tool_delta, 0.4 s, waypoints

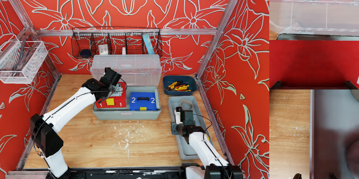R 242 819 399, -3 84 54, 100 0 6, 31. L -142 640 542, -4 73 68, 100 1 5, 80. Camera 877, -1 76 64, 100 1 0

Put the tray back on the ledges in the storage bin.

R496498523500504501499 L479511551495499502487
